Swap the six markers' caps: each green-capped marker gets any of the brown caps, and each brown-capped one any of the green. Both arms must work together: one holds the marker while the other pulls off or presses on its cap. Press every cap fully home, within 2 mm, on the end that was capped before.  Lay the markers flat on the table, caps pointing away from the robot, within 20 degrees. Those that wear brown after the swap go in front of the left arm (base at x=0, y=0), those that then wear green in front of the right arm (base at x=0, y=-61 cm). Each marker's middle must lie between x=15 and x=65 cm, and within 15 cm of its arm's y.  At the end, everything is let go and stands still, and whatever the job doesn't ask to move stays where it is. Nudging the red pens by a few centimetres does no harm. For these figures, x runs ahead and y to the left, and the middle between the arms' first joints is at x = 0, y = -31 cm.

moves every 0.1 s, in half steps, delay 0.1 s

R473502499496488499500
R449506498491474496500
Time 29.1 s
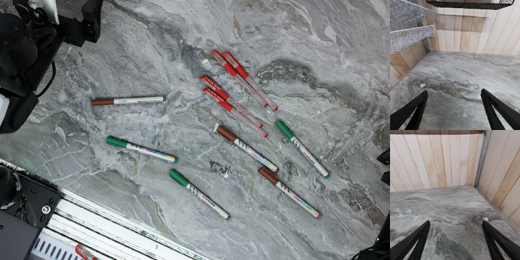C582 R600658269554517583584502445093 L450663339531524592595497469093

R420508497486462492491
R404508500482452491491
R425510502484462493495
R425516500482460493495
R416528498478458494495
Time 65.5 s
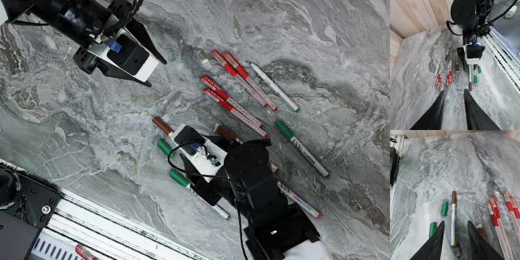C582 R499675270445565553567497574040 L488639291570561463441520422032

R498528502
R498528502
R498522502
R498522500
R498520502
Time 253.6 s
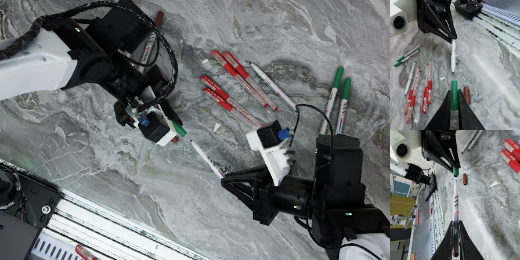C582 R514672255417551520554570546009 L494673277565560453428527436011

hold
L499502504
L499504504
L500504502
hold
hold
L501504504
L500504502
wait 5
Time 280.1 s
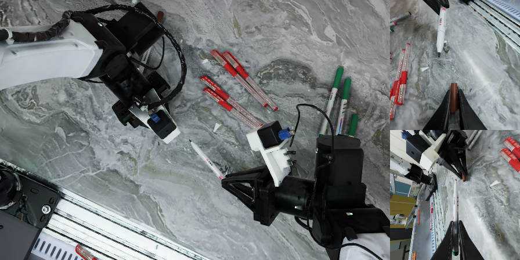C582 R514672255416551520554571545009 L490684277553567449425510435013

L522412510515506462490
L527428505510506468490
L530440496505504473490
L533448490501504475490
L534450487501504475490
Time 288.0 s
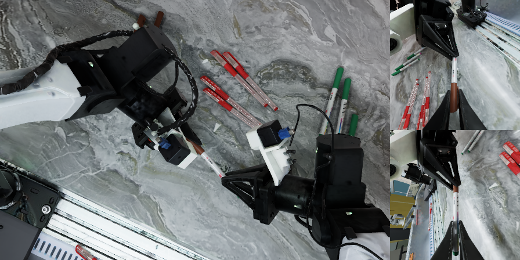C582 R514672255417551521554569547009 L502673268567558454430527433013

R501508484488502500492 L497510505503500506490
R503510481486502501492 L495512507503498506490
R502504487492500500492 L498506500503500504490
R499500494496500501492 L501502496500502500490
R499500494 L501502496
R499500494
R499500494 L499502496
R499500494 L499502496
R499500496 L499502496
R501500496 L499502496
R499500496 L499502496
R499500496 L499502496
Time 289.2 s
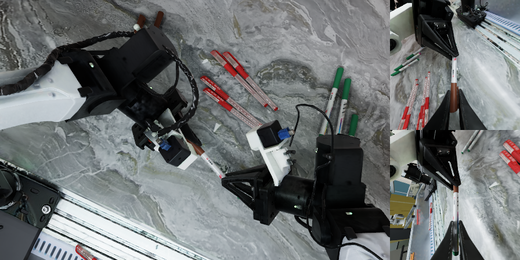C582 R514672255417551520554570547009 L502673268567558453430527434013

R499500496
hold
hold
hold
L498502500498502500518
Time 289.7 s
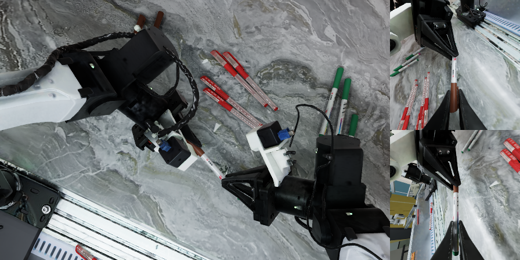C582 R514672255417551520554570546009 L502673268566558453430527434013

L500502500498502500518
L500502500498500500515
hold
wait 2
L491486518502502502500
L479474537504504501500
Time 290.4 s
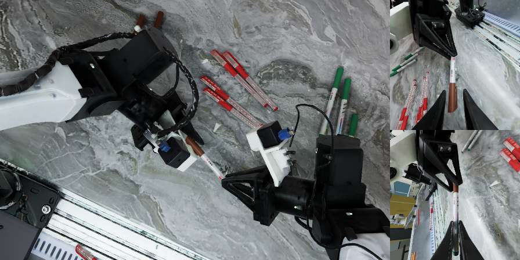C582 R514672255417551520554570546009 L502673267566559452429526435029

L472458558505504503500
L467452571507502503500
L472464546503504504500
R490500510500506498492 L474478544499498504500
R479498520501510494492 L480486553495492505500
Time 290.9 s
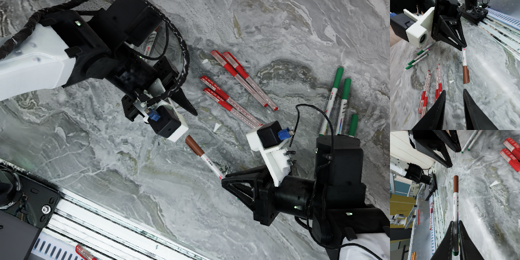C582 R514672255417551520554571545009 L498666279566560456430530435029

R471498530502516491492 L484480576496484503500
R481500528502514491492 L492478563498486500500
R479502539504522489492 L493476560498486500500
R474504548503526485492 L494476564498484500500
R463502554505528485492 L496474584498480500500
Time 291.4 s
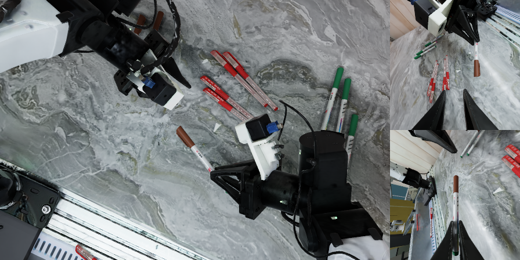C582 R507671258420555525560569542009 L496663292570561462436528428030

R475500552506526487492 L495478568498484500500
R476496566508532486492 L496478566498484502500
R470494575509534484492 L495478568496482503500
R458496579509536482492 L494474585496478503500
R472498568508532486492 L493480569496480503500
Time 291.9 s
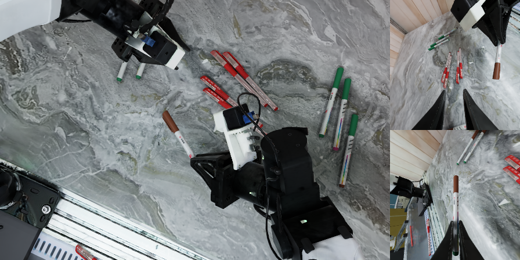C582 R499670265428560534569563535009 L496659308574560471445530422030

R475502570507536484492 L493480569494480503500
R473504574507538484492 L492480573494480503500
R460502579509540482492 L493476591496476503500
R472500568510534486492 L491480571496480503500
R475502570509536484492 L491482569494478503500
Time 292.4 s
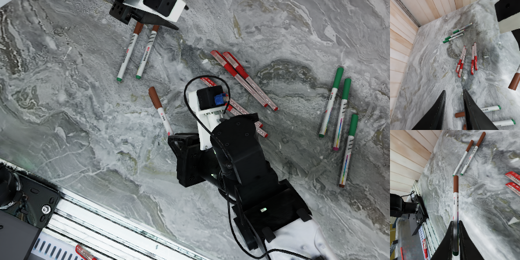C582 R490669274439565545579556526009 L496656323578560480455530416030

R472508575509540482492 L492482573494478503500
R458510579508542480492 L491480591496474503500
R474512558505534485492 L489484569497480505500
R481518559505538483492 L490488555497482505500
R478524565506542480492 L491490547495484507500
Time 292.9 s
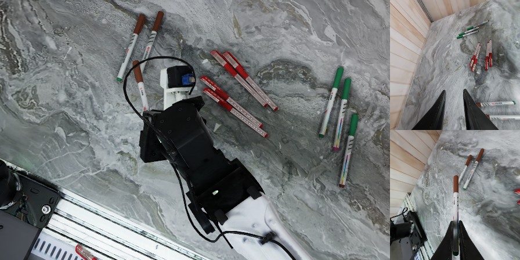C582 R482669284452568555586549514009 L495652335580559487464530412030

R467526571506542478492 L491492551497482507500
R458528569506542478492 L490496543497486507500
R466532570506544477492 L489500527499488506500
R481530561506540478492 L489502518499492504500
R483534558506542477492 L491500516499492504500
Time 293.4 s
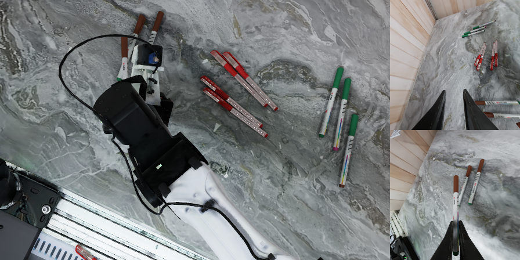C582 R469672297469570565591541499009 L495651339580559490468528410030

R482538556505542475492 L490502514499494504500
R473538562507544474492 L490502514499494504500
R476542554505542475492 L492500514501494504500
R488544543503540473492 L496500509
R497544537503538473492 L499500504
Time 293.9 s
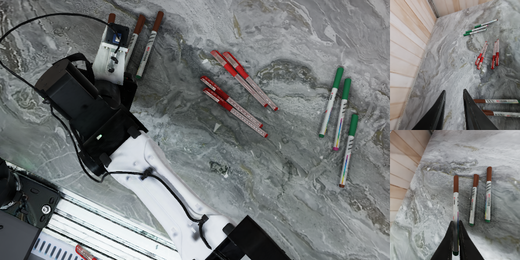C582 R459675307486570570593534484009 L494651341580560491469527409030

R507552527503532475492
R516558517502526477492
R522560508500520480492
R521554504503514483492
R519544503504512487492
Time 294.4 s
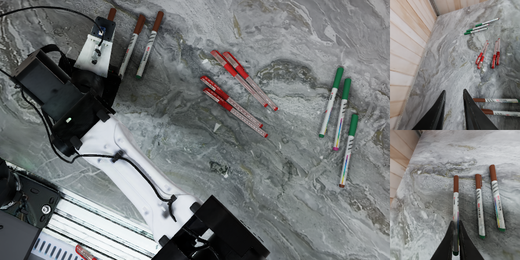C582 R457681312500571570592527473009 L494652341579561492470527408030

R515538503506510489492
R515542503506510489492
R515548503506508489492
R513546504506508489492
R513542504506508491492
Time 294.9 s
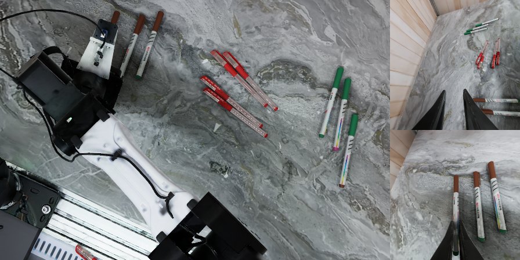C582 R457683312501571570592527472009 L494652341579561492470527408030

R515538501506508489492
R515534501506508489492
R515534501504508489492
R514534499504508489492
R514530499504506489492
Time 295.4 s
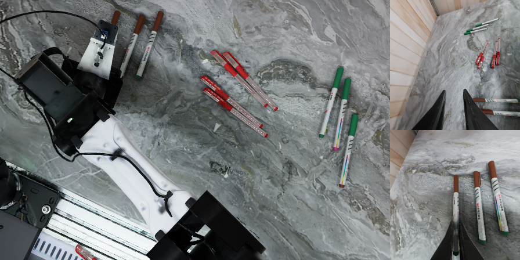C582 R457685312502571570592526471009 L494652341579561492470527408030

R512520500504506491492
R511516502505506493492
R510518500503504493492
R508516498
R506510499
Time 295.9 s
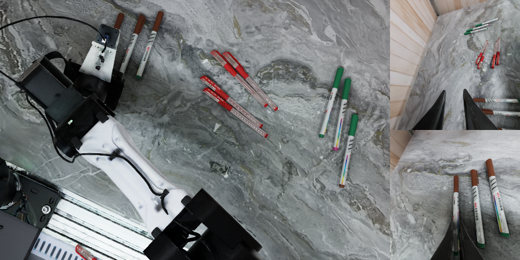C582 R459687312506569572592524470009 L494652341579561492470527408030

hold
hold
hold
R500502500500500500517
R500502498500500500517
R500502498498500500513
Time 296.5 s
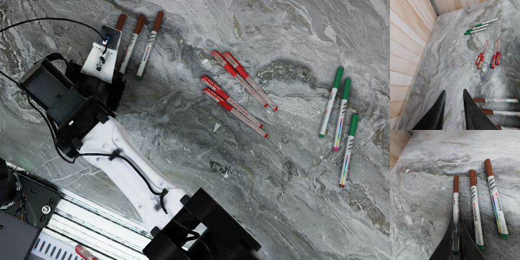C582 R458687312506568573592525470024 L494652341579561492470527408030

R504506497
R504506497
R504506497
R504506497
R504504497
R498474500501500504500
R495444505505500507500
R491418508508500511500
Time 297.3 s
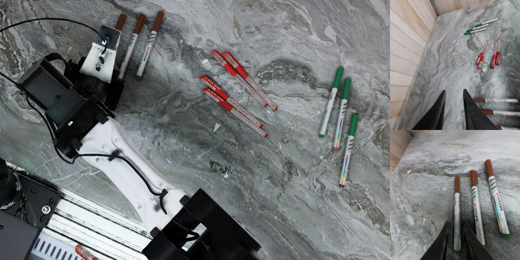C582 R458687312506568573592525469024 L494652341579561492470527408030

R489390508513498516500
R486360511518498519500
R483348516521498523500
R483352516523500524500
R485368515521500523500
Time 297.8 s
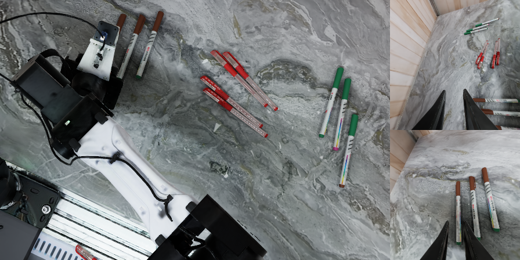C582 R459678312504568574591527470024 L494652341579561492470527408030

R505390505516498517500
R524402495512498512500
R548412485512498508500
R558414483514496510500
R546418495516496511500
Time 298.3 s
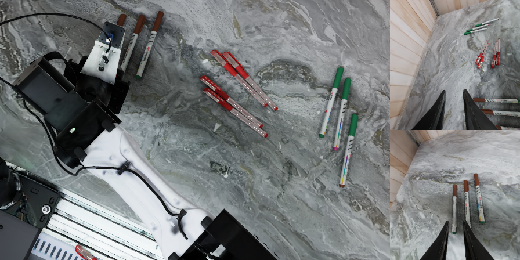C582 R464674307505569572592525470024 L494652341579561492470527408030

R547420501516496511500
R547424499516496511500
R540432496516494509500
R544430496516494509500
R548430495516494511500
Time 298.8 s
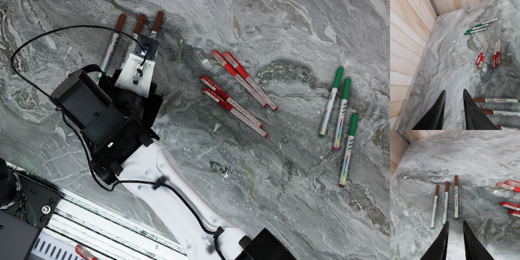C582 R478673302507570571593521470024 L494652341579561492470527408030

R561434488516494509500
R565432488516494507500
R565434490516494507500
R563436490516494507500
R536440499516494509500
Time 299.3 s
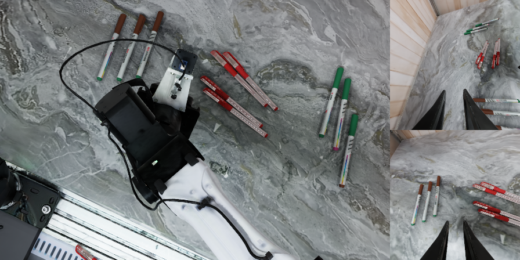C582 R495673295510572569594516470024 L494652341579561492470527408030

R538442499516492507500
R544446494515492505500
R564452484515492503500
R544446498516494507500
R541446500518494507500
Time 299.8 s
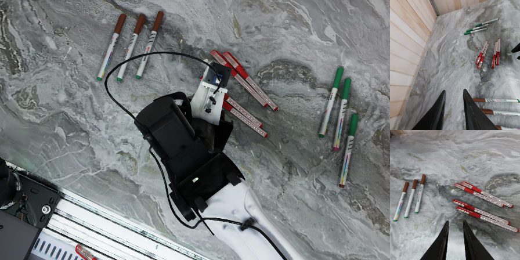C582 R508673289512573567595512470024 L494652341579561492470527408030

R542450498517492505500
R562456484515492503500
R544452496515494505500
R540450498517492505500
R544454496517492503500
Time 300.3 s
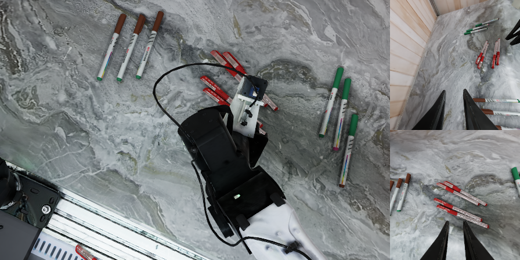C582 R520672285513573567595510471024 L494652341579561492470527408030

R562464484514492499500
R544458496515494501500
R542458498517492503500
R546460495515490501500
R564466482514490499500
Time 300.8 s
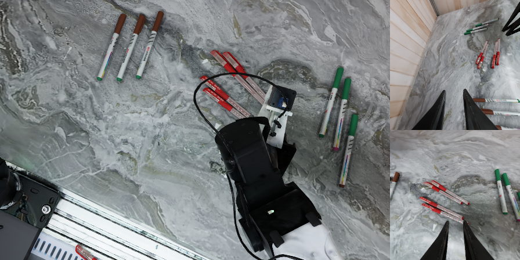C582 R532673279514574565596506472024 L494652341579561492470527408030

R544462496515492501500
R540462496516490501500
R546466495514488499500
R564472484514488497500
R544466496516490497500
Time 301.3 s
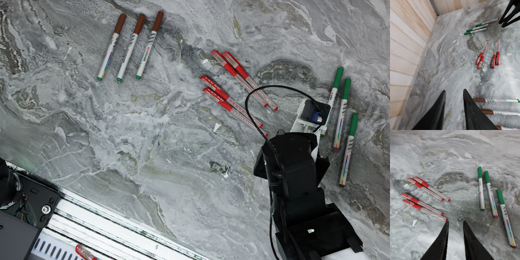C582 R547674273516576563596503472024 L494652341579561492470527408030

R540466496516488497500
R546468493515486495500
R564472486513488495500
R544468496515488495500
R533472502515486495500
